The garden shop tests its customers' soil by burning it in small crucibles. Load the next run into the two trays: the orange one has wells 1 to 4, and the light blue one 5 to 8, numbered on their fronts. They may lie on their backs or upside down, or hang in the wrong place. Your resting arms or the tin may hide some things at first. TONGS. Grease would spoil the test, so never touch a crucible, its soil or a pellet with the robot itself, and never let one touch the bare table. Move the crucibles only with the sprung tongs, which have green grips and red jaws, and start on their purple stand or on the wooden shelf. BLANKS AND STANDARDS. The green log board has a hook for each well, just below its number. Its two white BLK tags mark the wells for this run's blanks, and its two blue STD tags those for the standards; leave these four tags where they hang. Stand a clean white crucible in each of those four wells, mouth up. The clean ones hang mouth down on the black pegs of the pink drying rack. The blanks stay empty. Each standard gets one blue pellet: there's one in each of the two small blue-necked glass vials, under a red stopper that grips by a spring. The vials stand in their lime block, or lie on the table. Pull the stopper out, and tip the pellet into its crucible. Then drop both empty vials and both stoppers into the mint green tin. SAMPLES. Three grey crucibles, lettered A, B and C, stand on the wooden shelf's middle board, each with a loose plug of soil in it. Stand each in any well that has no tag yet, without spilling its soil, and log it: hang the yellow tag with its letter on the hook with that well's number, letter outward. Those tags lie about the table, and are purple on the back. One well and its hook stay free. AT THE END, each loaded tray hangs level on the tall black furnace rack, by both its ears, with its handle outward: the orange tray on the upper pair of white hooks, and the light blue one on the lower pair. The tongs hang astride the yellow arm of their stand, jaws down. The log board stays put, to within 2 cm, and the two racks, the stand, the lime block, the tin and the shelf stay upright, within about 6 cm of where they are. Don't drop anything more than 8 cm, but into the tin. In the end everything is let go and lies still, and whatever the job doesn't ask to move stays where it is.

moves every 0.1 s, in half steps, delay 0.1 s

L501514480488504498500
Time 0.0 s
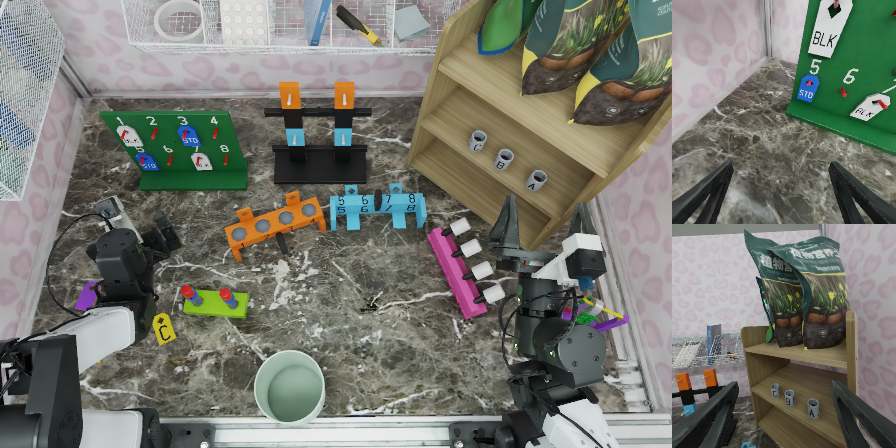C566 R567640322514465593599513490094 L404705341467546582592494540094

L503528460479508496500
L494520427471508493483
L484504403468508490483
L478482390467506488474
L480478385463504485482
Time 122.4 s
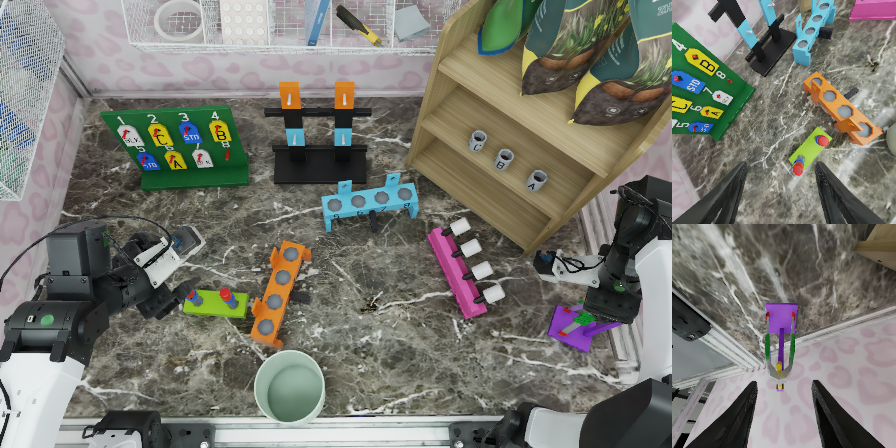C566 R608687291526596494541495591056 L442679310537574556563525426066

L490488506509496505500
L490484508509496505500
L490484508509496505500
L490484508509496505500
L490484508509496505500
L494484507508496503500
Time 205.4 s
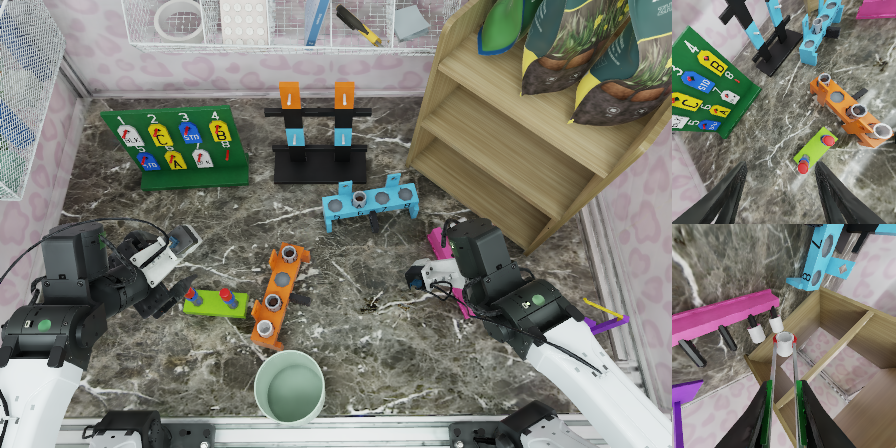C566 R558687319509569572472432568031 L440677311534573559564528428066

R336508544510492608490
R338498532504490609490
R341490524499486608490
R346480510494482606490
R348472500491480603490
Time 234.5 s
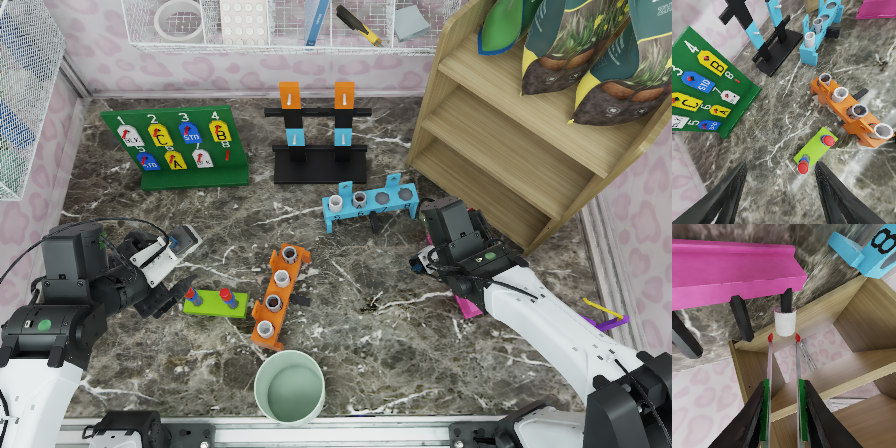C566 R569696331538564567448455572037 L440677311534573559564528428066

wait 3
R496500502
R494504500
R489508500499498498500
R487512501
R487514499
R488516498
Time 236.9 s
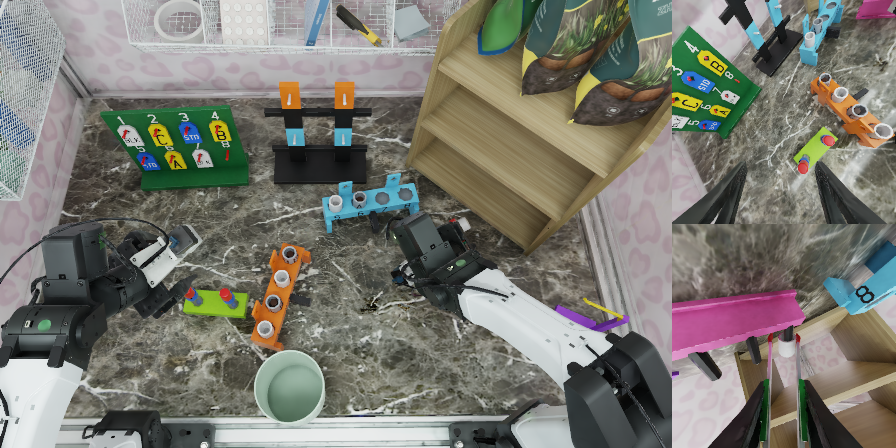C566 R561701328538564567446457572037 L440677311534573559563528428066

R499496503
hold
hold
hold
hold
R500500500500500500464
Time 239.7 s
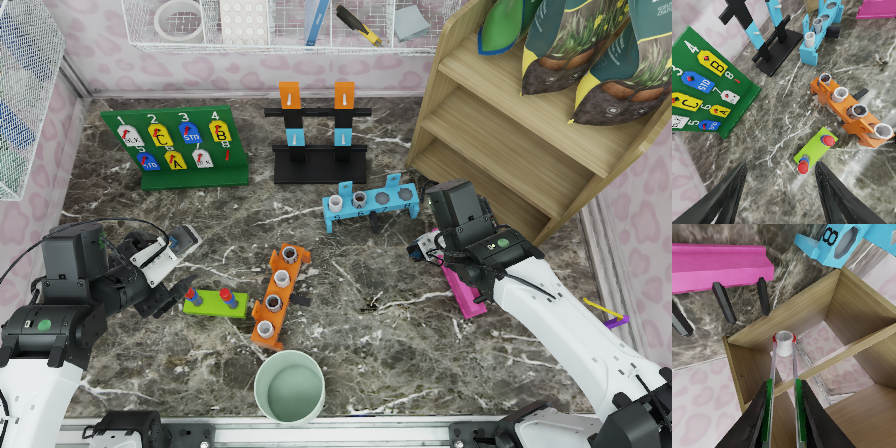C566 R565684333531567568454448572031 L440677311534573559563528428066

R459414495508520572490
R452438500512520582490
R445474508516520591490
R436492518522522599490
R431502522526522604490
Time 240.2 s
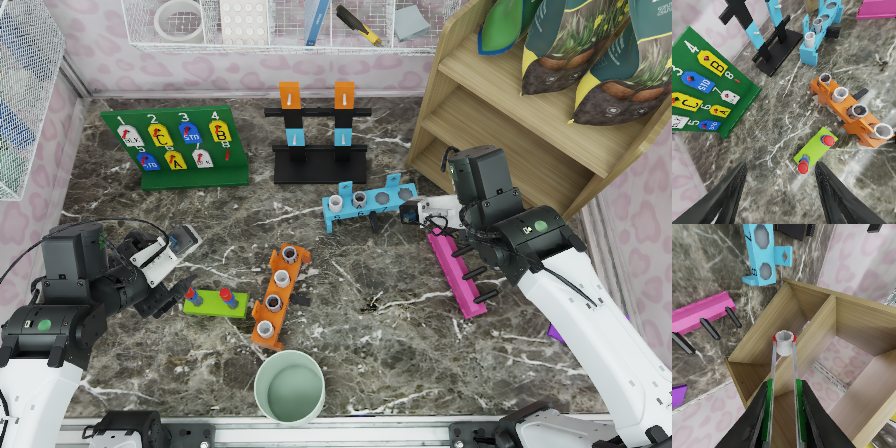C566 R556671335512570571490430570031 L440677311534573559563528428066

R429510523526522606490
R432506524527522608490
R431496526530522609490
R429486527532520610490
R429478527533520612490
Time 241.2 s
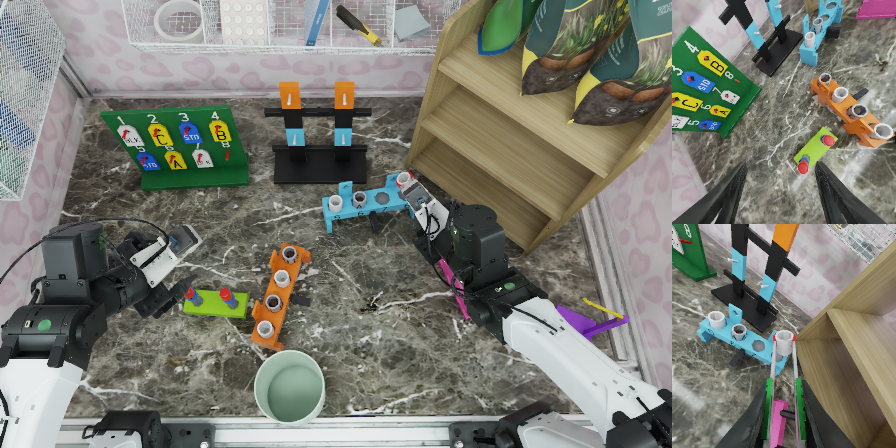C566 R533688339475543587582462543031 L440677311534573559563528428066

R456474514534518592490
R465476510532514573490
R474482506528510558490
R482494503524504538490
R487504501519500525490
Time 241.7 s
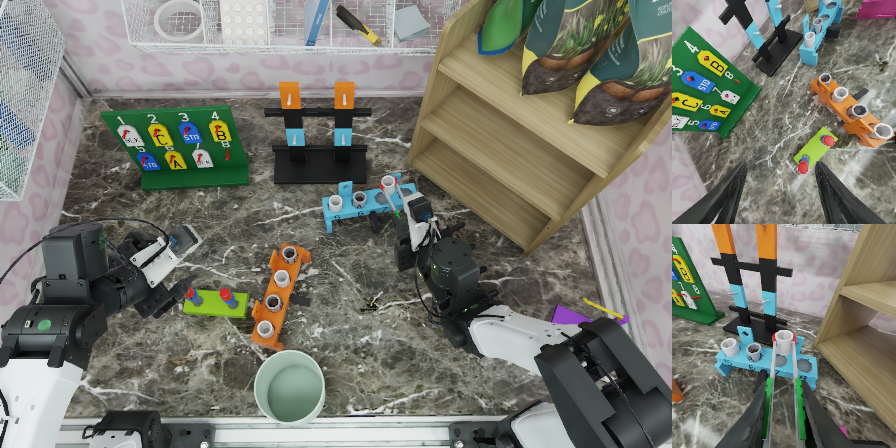C566 R525696340472527592595493531031 L440677311534573559563528428066

R495518498510498513490
R497528493502498506490
R497508493504496505490
R497492493507496506490
R497484493507496506490
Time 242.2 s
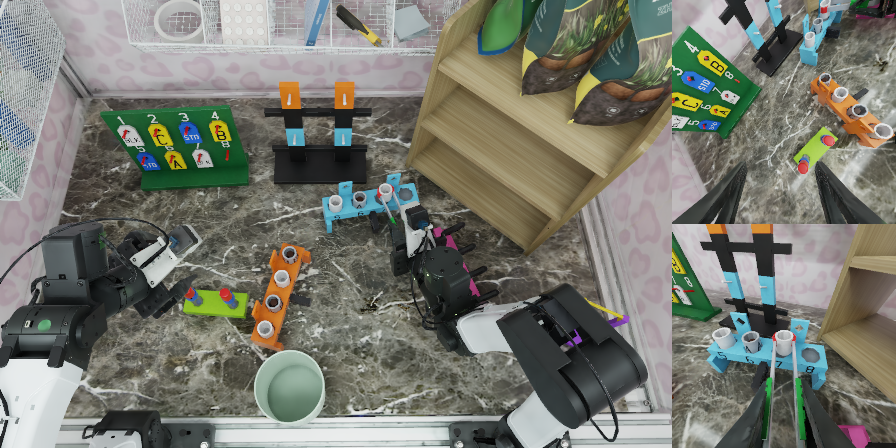C566 R525704341472528592595496530031 L440677311534573559563528428066

R495484493507496506490
R495484493507496506490
R495484493507496506490
R495484493507496506490
R494484496507496506490
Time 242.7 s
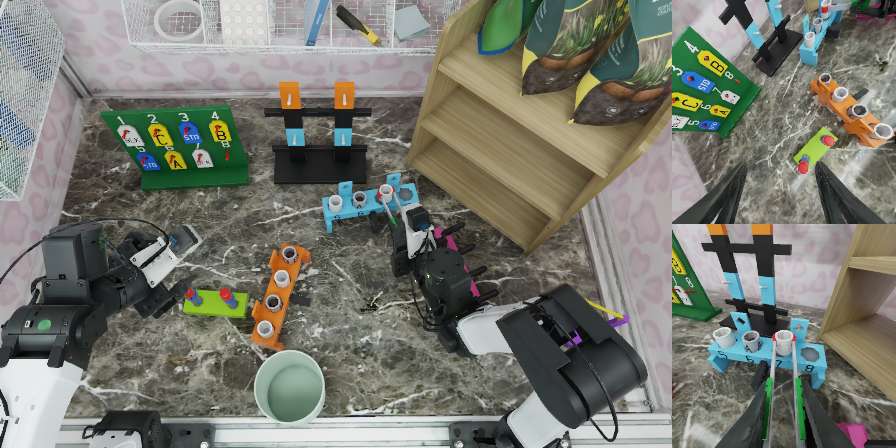C566 R525704340472527592595497530031 L440677311534573559563528428066

R496486500506498504490
R496490500
R497496499
hold
hold
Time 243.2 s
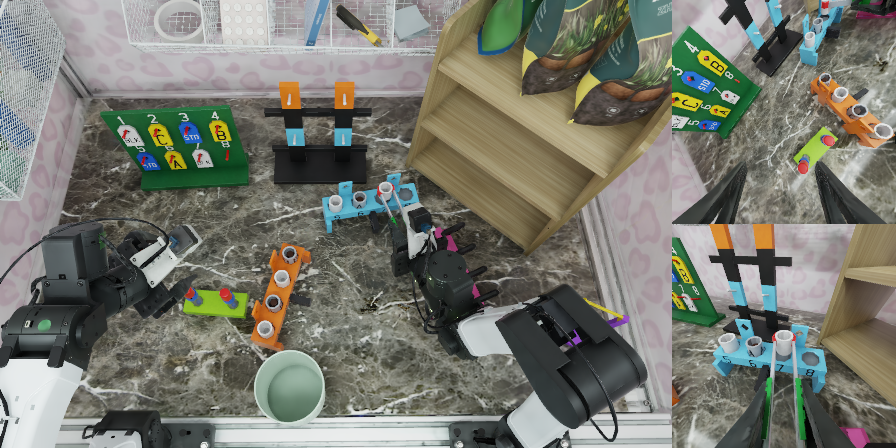C566 R525702340471523593595498530031 L440677311534573559563528428066

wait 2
R500504500
R498506501
R497508499500500500490
R496512500
R497516499
R500520500
R501520502
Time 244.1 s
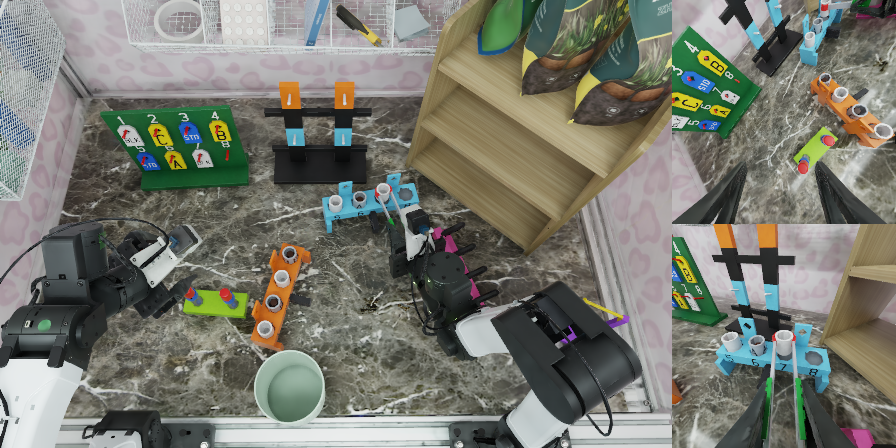C566 R524702340470523593595498531031 L440677311534573559563528428066

R501520502
R503520501
R503516501
R502512499
R502512499
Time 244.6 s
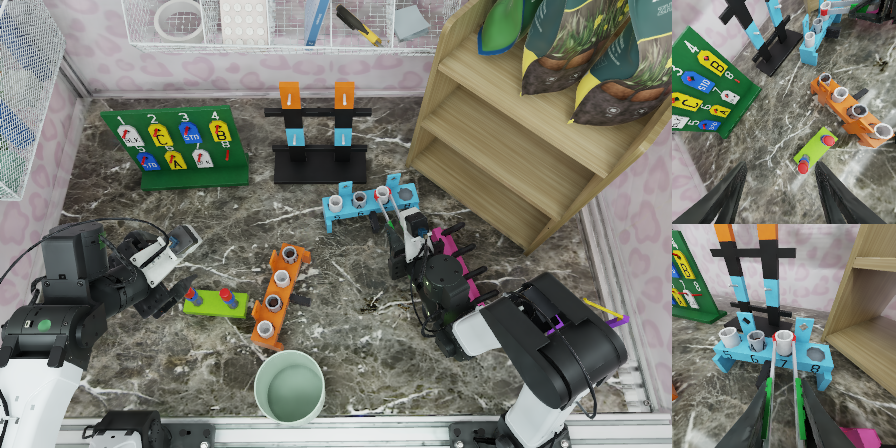C566 R524705340470523593595498531031 L440677311534573559563528428066

R502512499
R503512501
R503512501
R502512499
R502510499
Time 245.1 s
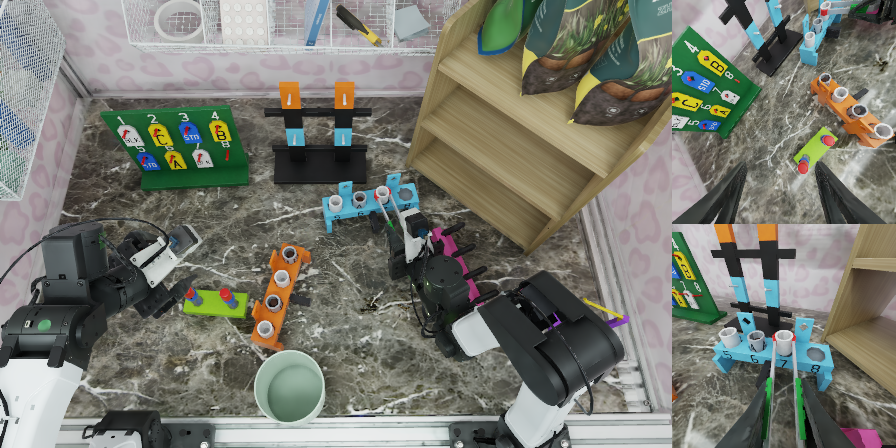C566 R524705340470522593595498531031 L440677311534573559563528428066

R502510499
R502510499
R502510499
R502510499
R502508499
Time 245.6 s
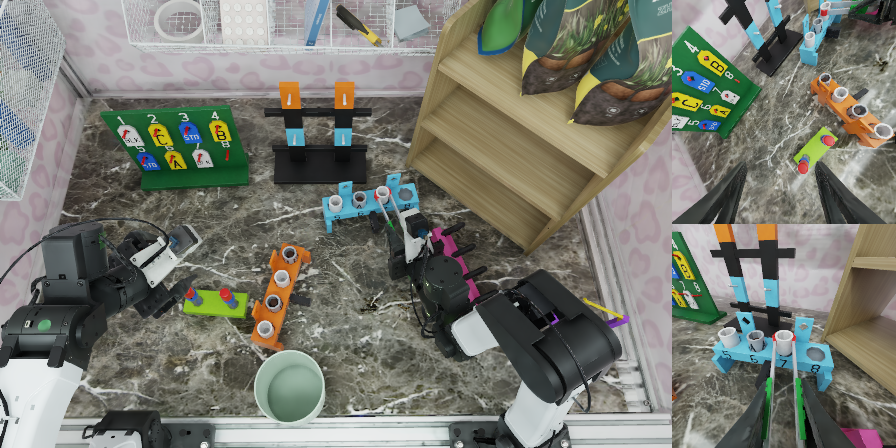C566 R524705340470522593595498531031 L440677311534573559563528428066

R500504500
hold
hold
hold
R500498500500500500514
R500498500500500500505
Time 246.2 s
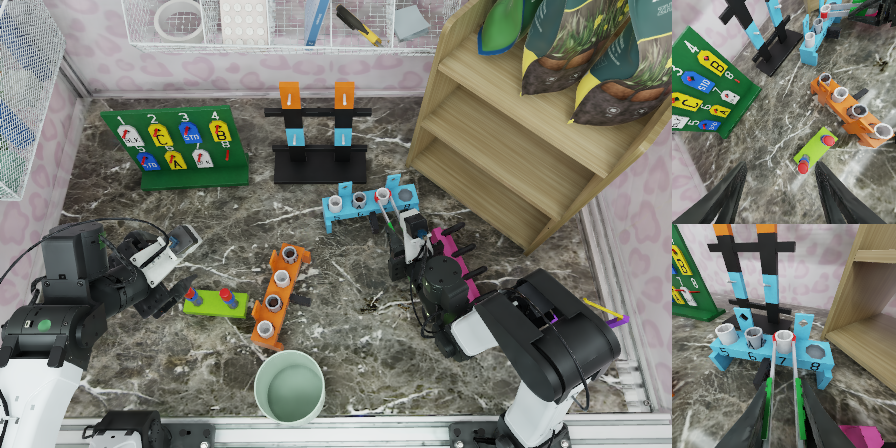C566 R524707340470523593595498531031 L440677311534573559563528428066

hold
R499494503503500501495
R499490503
R499490503
R499490503
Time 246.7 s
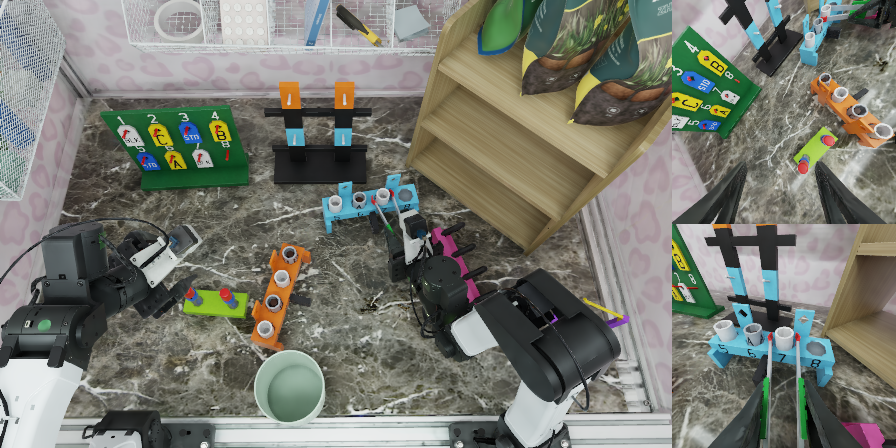C566 R524708339471525592595498531037 L440677311534573559563528428066

R499490503
R499490503
R500494500497500499500
R501496497494500496500
R503484497491500495500
R501472497492500497500
R505464487491500495500
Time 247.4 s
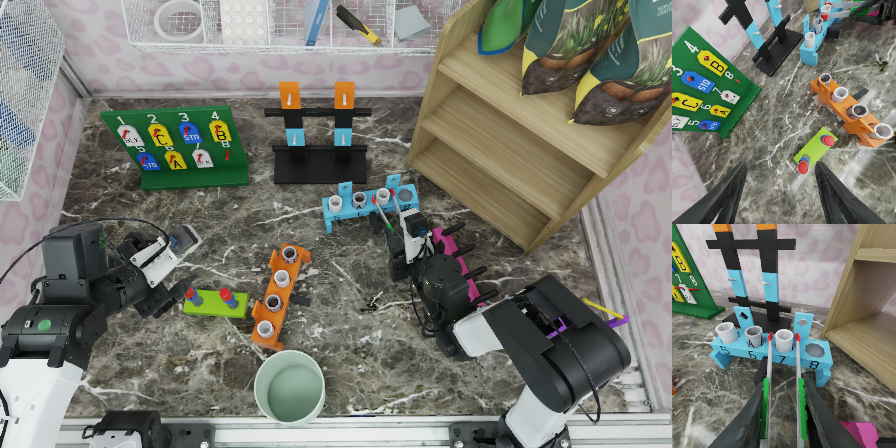C566 R524705339471526592595498531037 L440677311534573559563528428066

R509464475491502495500
R511474465491500493500
R514486460487500490500
R526508453478500483500
R534518447471498477500
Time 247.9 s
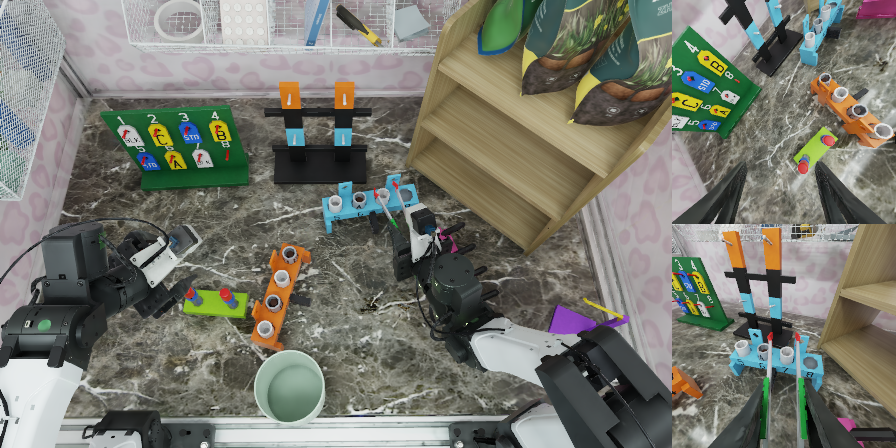C566 R524693335469524592595498532037 L440677311534573559563528428066

R545490432468494474500
R551466418467492473500
R556440405468490474500
R562428405468490474500
R565434400467490473500
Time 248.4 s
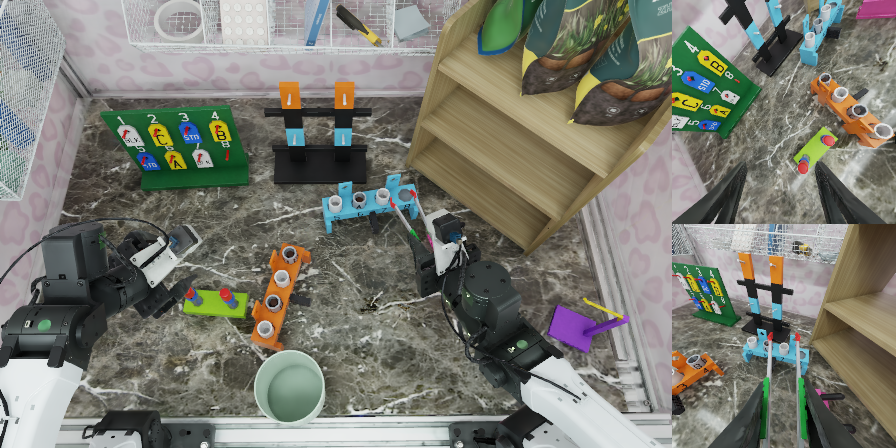C566 R531676322468530590593494535037 L440677311534573559563528428066

R563444396464490470500
R558454394463486468500
R556456395463482468500
R563480400460476460500
R565498406455470454500
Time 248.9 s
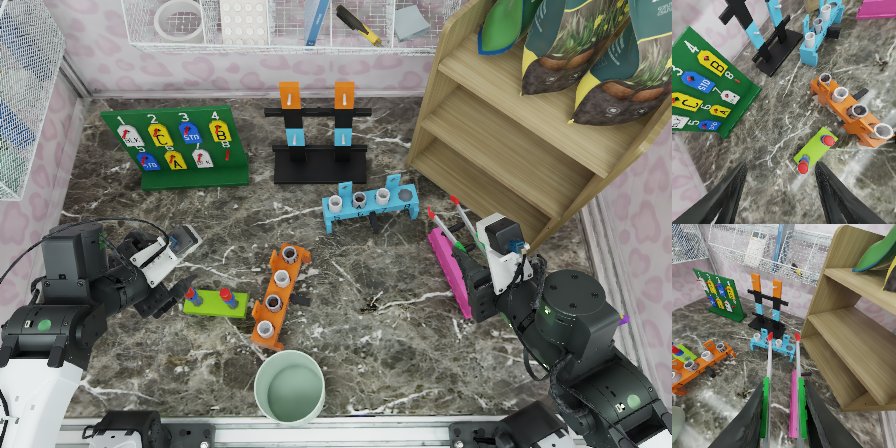C566 R543651307468539586591487540037 L440677311534573559563528428066

R577530419447468444500
R580552426441464440500
R596570434434466434500
R605572435431466431500
R610568435430466429500
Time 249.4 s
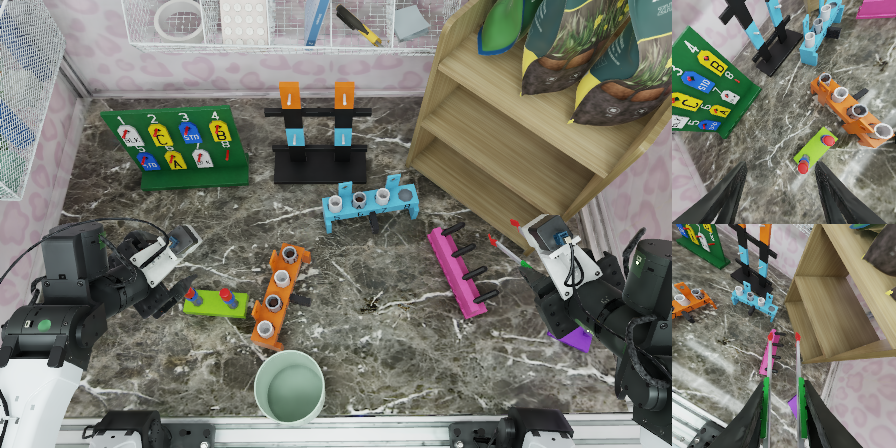C566 R565652299484569571582469549037 L440677311534573559563528428066

R616560435430468429500
R619554436430472429500
R623548441430474429500
R613544444435476436500
R609544450440480443500
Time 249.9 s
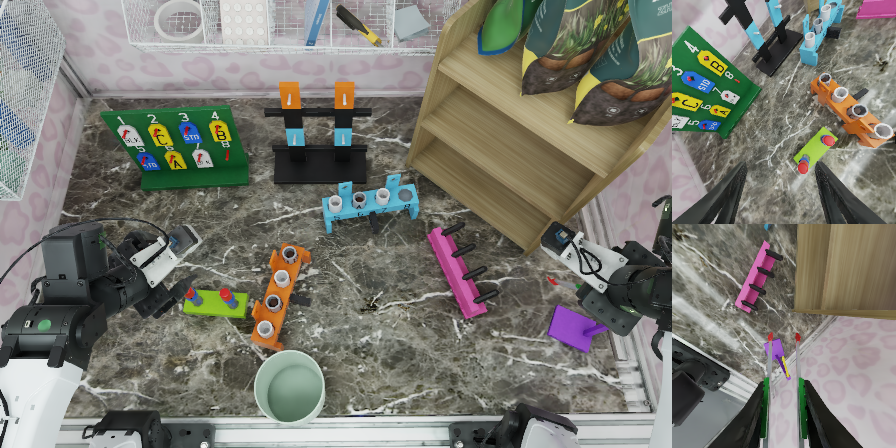C566 R590662293512592538559462572037 L440677311534573559563528428066

R590538461450486453500
R572536470459488463500
R547528476469492476500
R531520481477496486500
R517514478482498494500
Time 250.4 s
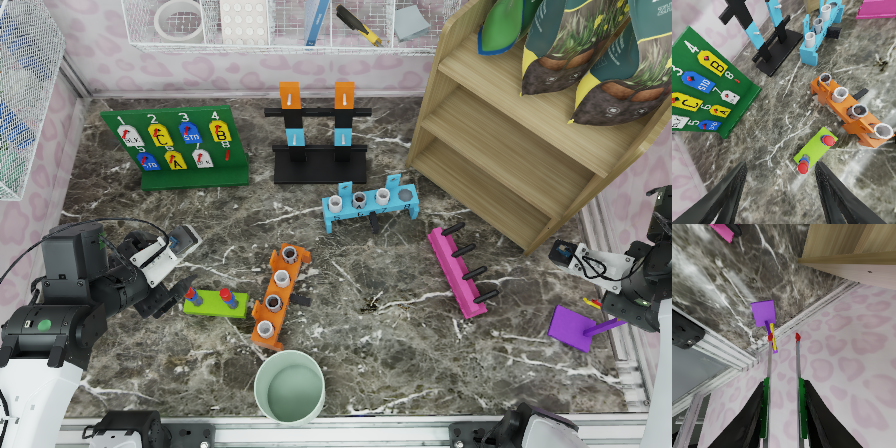C566 R605668291534592521544465583037 L440677311534573559563528428066

R508514477484500498500
R503514475483500501500
R500514474484500502500
R500516474484500502500
R498514475484500504500
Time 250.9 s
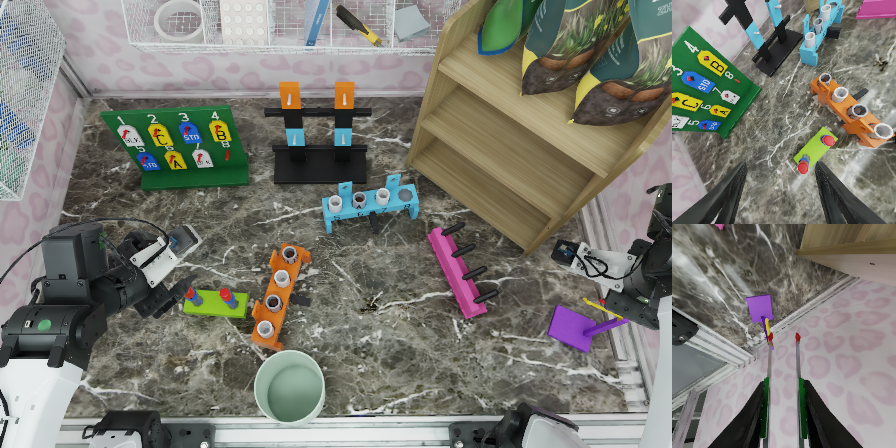C566 R607668291536591521542464583037 L440677311534573559563528428066

R498514475486500503500
R498510479488500503500
R498506486492500501500
R499502492
hold
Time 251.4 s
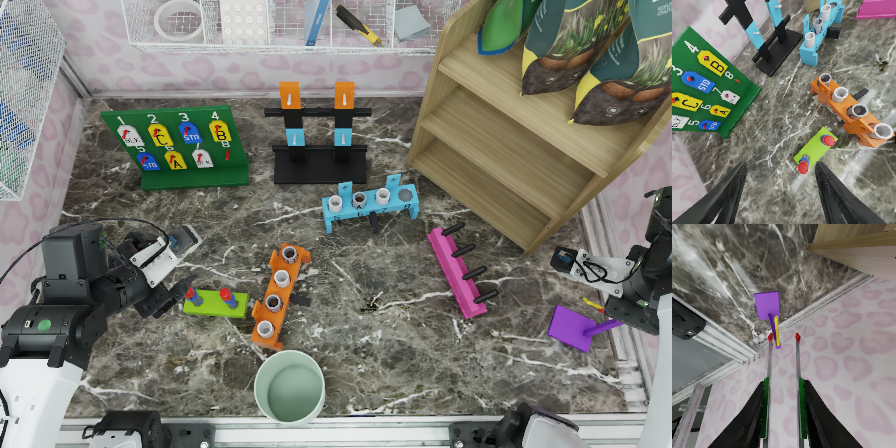C566 R607669288535592515543470585037 L440677311534573559563528428066

hold
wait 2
R499508503497498503500
R500516504492498506500
R499540507479496513500
R498558510470494521500
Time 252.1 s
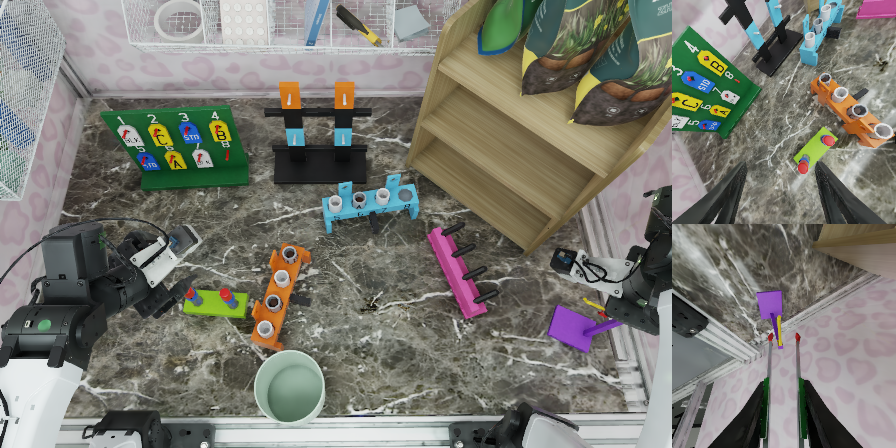C566 R607670288534593512543473587037 L440677311534573559563528428066

R496560512468496522500
R496552512472496520500
R497544519488496514500
R500540526500498506500
R502554525510498502500
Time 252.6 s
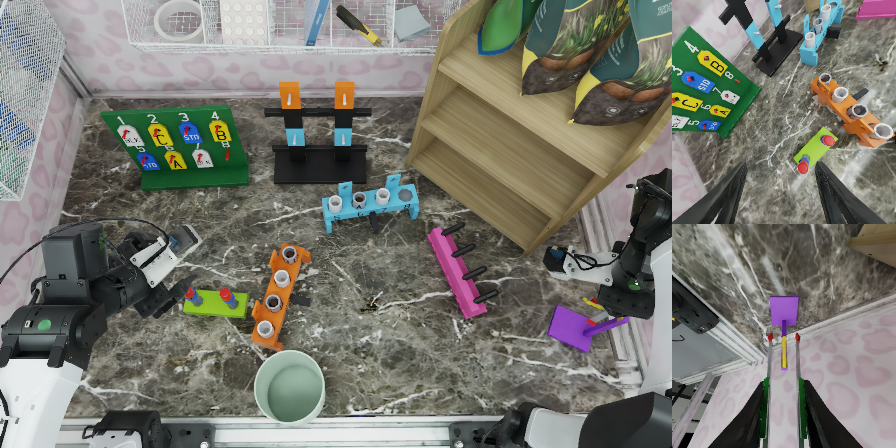C566 R608681290526596494543494590037 L440677311534573559563528428066

R499574524512498502500
R498582520510498502500
R498576520510498502500
R499560520509500501500
R498552516507500501500
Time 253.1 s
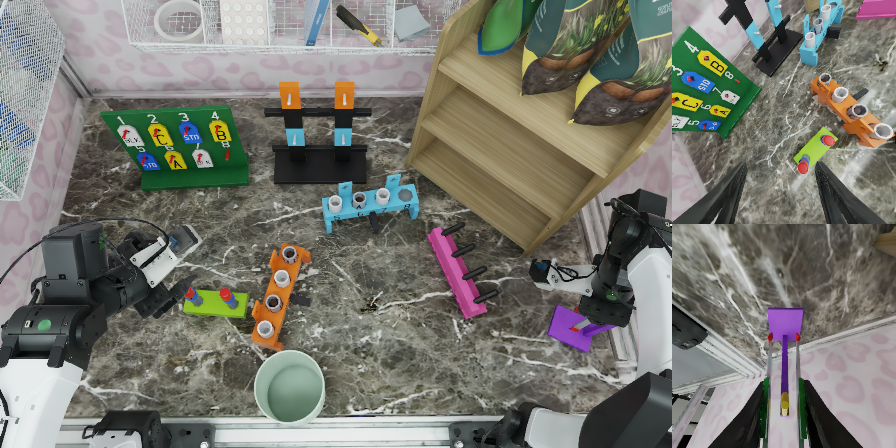C566 R608695290525597493542495590037 L440677311534573559563528428066

R499538509503500501500
R501528502500500500500
R499516503
R499508503
R499504503
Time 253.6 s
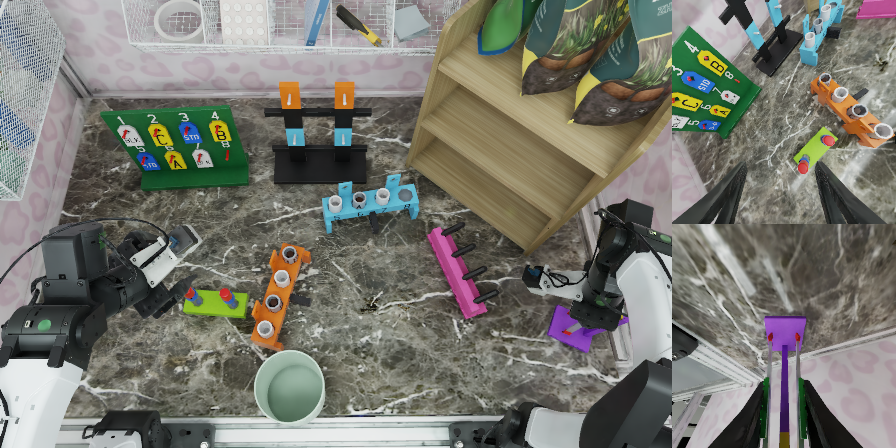C566 R608702290525597493542495590037 L440677311534573559563528428066

R497504503
R497504503501500502520
R498504501501500502520
R498504501501500502511
R496502502
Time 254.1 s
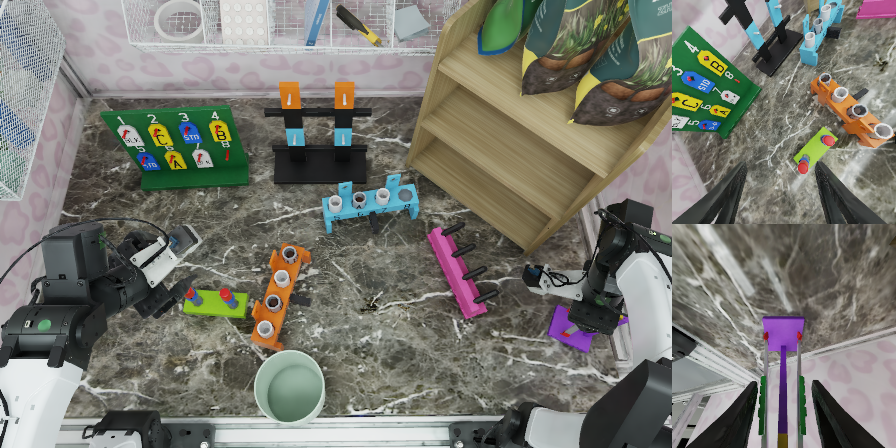C566 R609702290525597494542495590056 L440677311534573559563528428066

R498502501
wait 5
R494484492496500502500 L503506497489496500500
R491468482493500503500 L506512493478492500500
R490442480491500504500 L511530485460486503494
R489420483494500502500 L519544477447482509494
R491408489 L525556466434480519489
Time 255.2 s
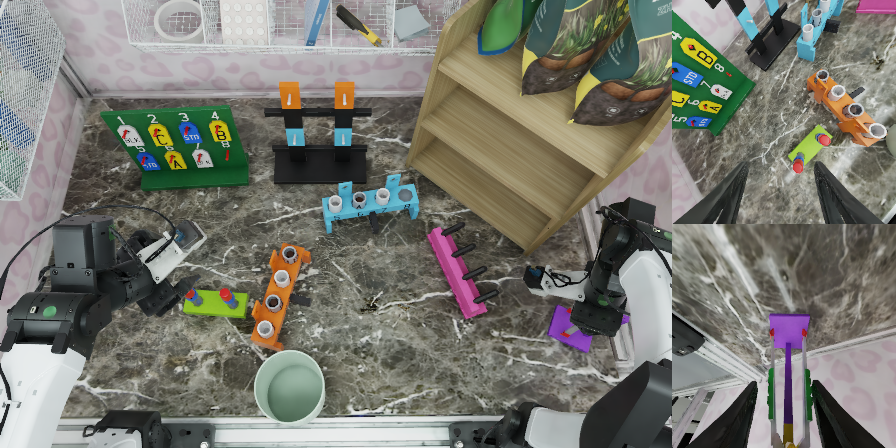C566 R608698289524597491543498590056 L442680311533579551565521427063

R489408485498500501500 L526564457425478529492
R492422492502500499500 L524558453429480538489
R497440497504500498500 L519552451433482543493
R497464499 L512540456448486543492
R498478501 L508528462460490538495
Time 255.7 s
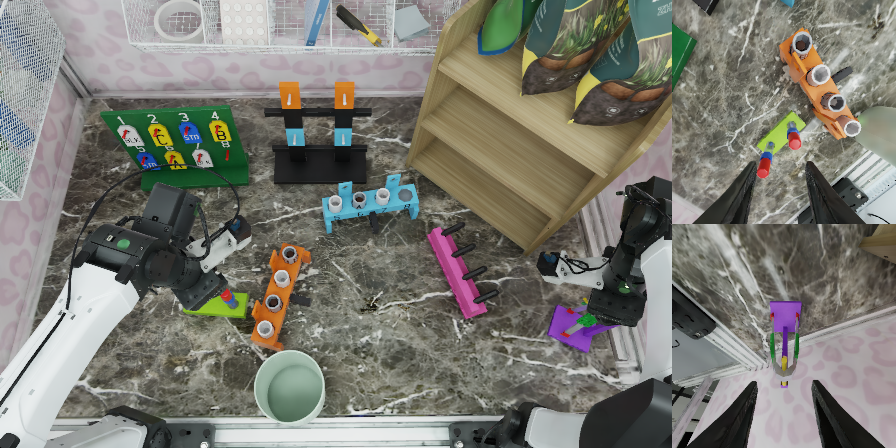C566 R608686290524597492543497590056 L451691306516598515566501425046

R498486501 L501520471475494528500
R498486501 L496514480484498519500
R498486501 L492508486490498513500
R498486501 L491504489493498509500
R498486501 L492502490495498509500
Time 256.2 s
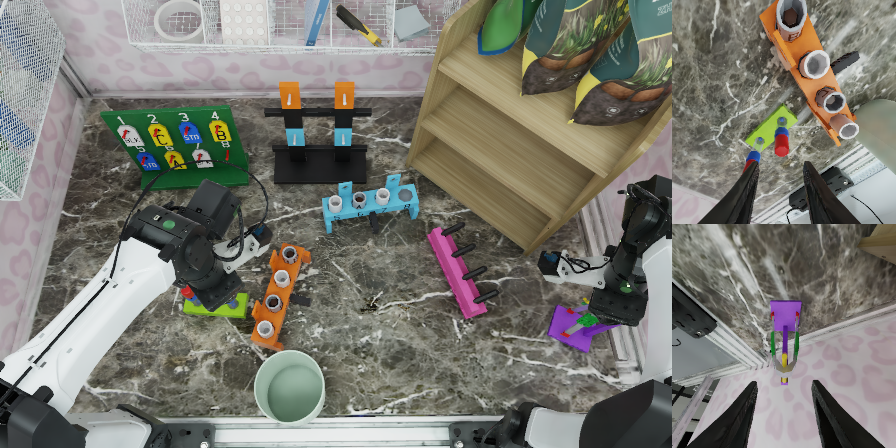C566 R608685290524597492543497590056 L454695303505600503566499425042

R498486501 L492500490495498509500
R498488501 L492500490494498507500
R497492499 L492500490494498507500
R497496499 L494500492496498506500
L495500493
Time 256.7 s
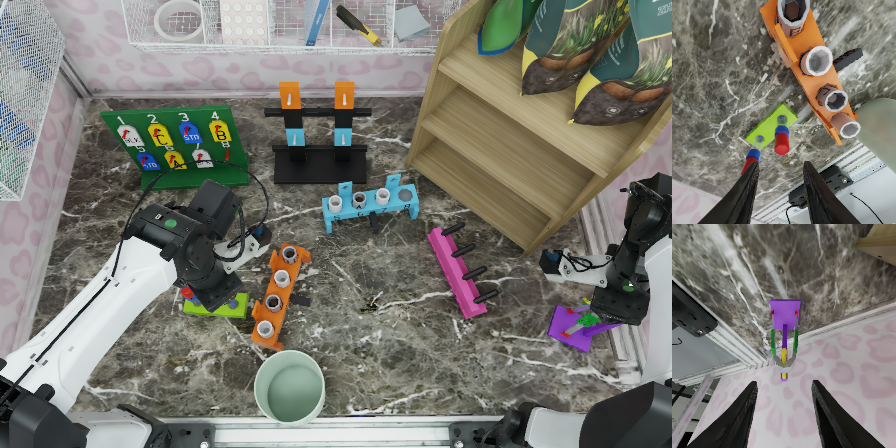C566 R608684290524597492543497590056 L453695303503600502567500426042

L498500494
hold
hold
hold
hold
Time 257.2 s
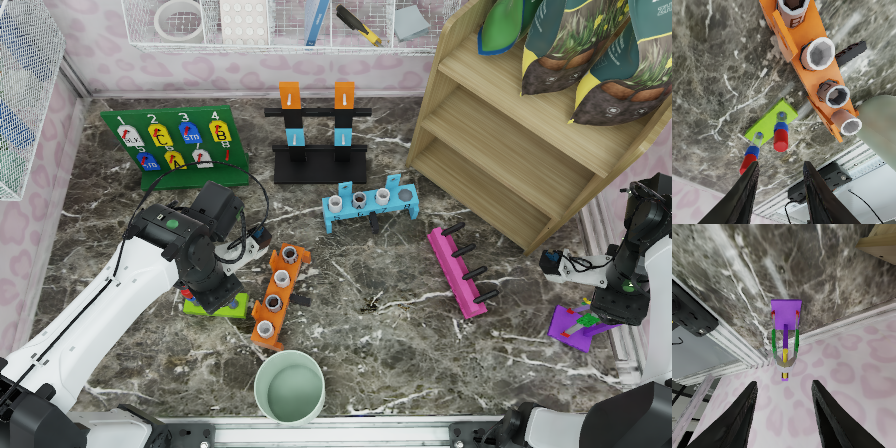C566 R608684290524597492543497590056 L453695302501600501567500426042

L502520510503500497500
L504538520508498494500
L502556516507498495500
L500566511
L500550504501500497500
L499534498498500501500
L499518498
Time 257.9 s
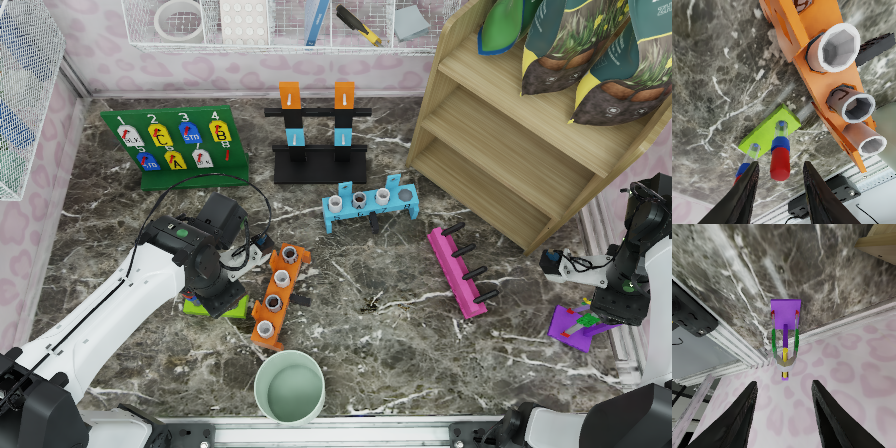C566 R608684290524597492543496590056 L453704302501600502567500426042

L497514499
L496512500
L496512500
L497512499
L497512497
L497510497
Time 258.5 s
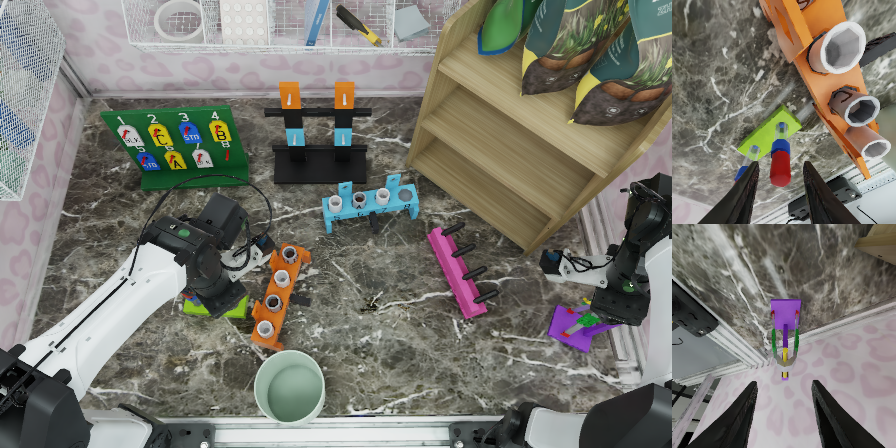C566 R608684290524597492543496590056 L453704302501600502567500426042

L497506499
hold
hold
L500502500499500498460
L499502498499500498460
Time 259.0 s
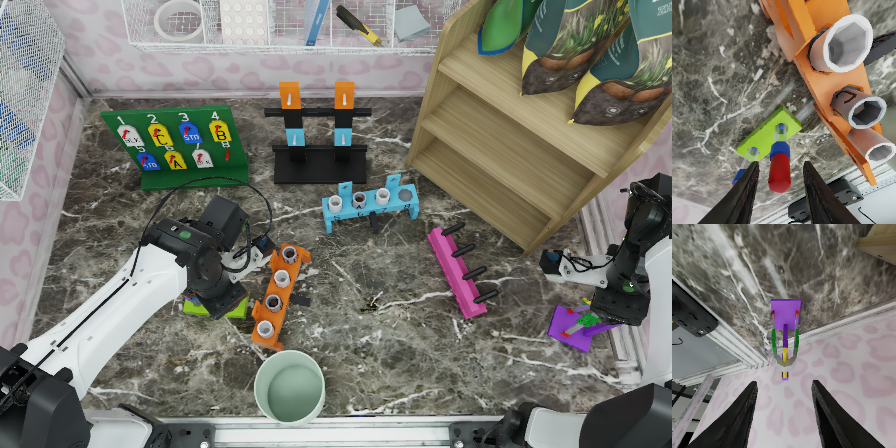C566 R608684290524597492543496590056 L453706302501600502567500426031

L499500498500500500481
L499500498500500500485
L499500498500500500485
L499500498500500500485
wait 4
R486498502506502508500 L496482491496500502490
R468496502511504517500 L491464482493500503490
R436486503520506533495 L492438480493500503490
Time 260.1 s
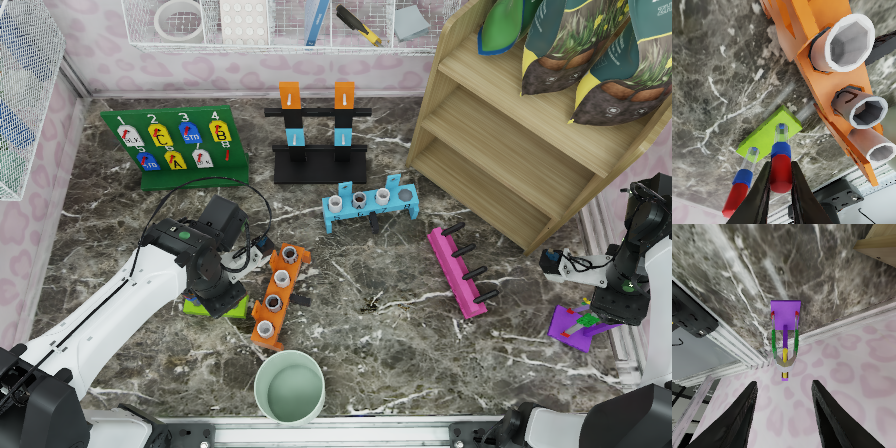C566 R607684290523597494543496590056 L453706302501600501568500426017

R410478503525508544495 L495416483494500500490
R390464500529508555491 L501410471498502496490
R377452501530508563493 L506416456501504491490
R385448504532506561492 L504430416499508487490
R394450509530504557495 L506438389498510484490
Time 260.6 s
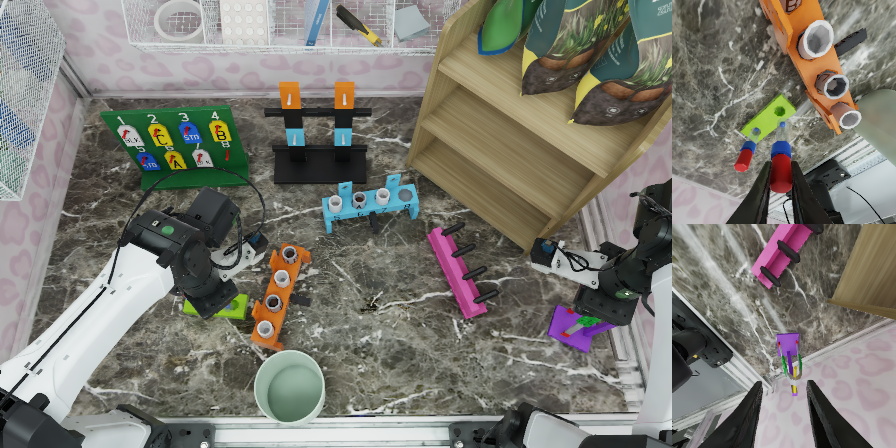C566 R592677292499599514548488587044 L451694298502600500567499426017

R403468533532500552500 L519440378498510475490
R409484557535496548500 L527440381499508470490
R397498581536490550500 L561430427504502453490
R388510596536486555500 L592422466506496437490
R368510594533480560500 L620420509502488421490
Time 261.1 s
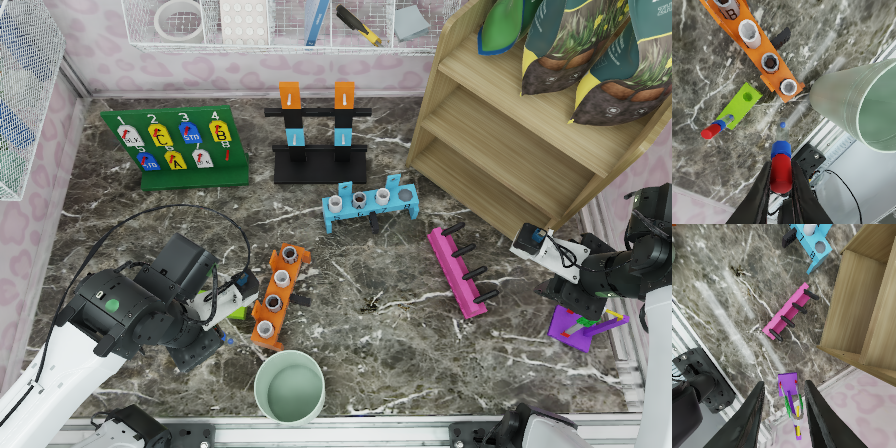C566 R574672299472590533549484586041 L456682280519598505562492422017

R355506588531474565500 L643412538500482411490
R344500567526468569500 L655408555499480403490
R340492549523464571500 L660404557498480401490
R342484520517460573500 L647410552496484406490
R345478501513456573500 L633416545497486415490
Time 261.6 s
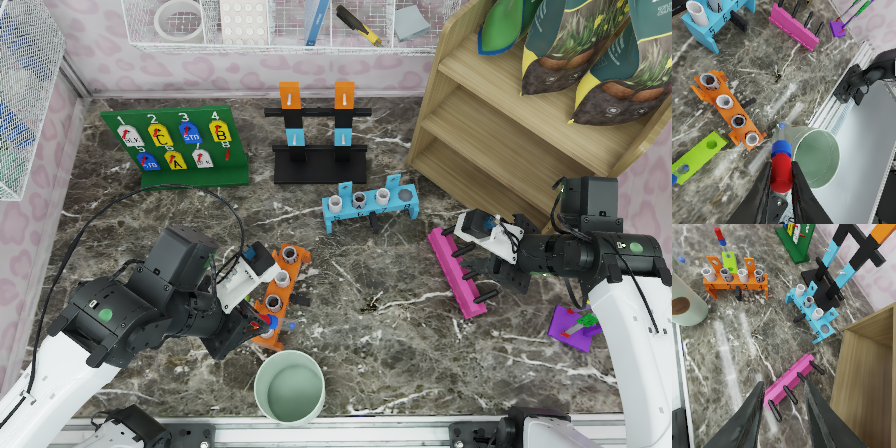C566 R546675309436568536536485592041 L478672285560579509561461431017

R353478474507450570500 L611424534499492429490
R362476453502446568500 L594430528501494439490
R382478439499448561500 L563448522503496460490
R400480431494450554500 L540470518503496475490
R428486435494456544500 L526474511504498483490
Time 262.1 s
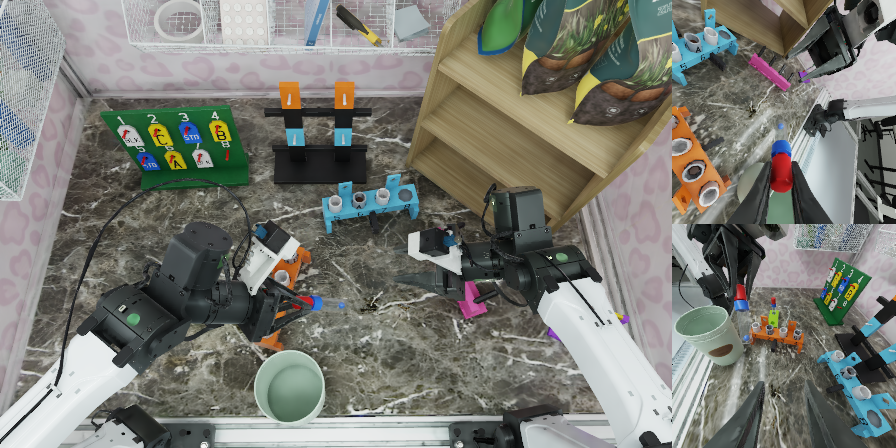C566 R519672301408538512509492599041 L492667291580558513553441439017

R445492440493462535500 L520474507505502487490
R469494457492474523500 L519470505506504489490
R483496468491482515500 L519468503509504490490
R493498483493490509500 L519470503509504490490
R496502491494494507500 L519468503509504490490
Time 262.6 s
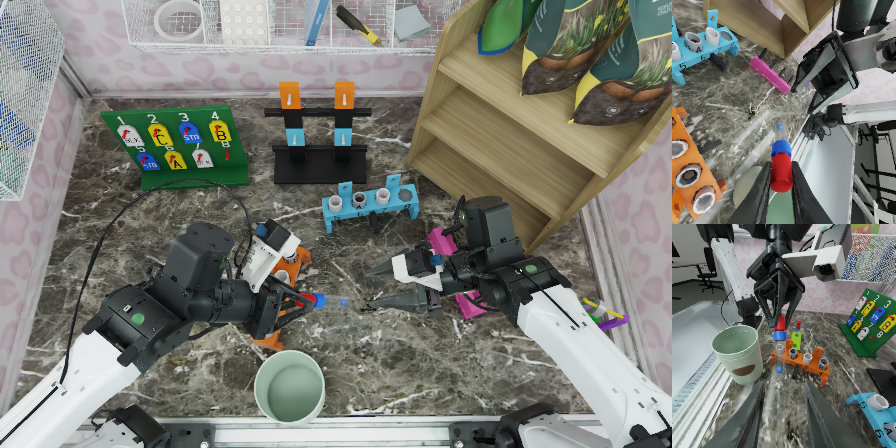C566 R511670291403524494492495600041 L493668292581557514553439441017

R498504494493496505500 L515470505507504491490
R498506494493496505500 L510474504506504493490
R500506494495496504500 L508480503504502494490
R500506494495496504500 L504486500
R500508496495496504500 L502494499
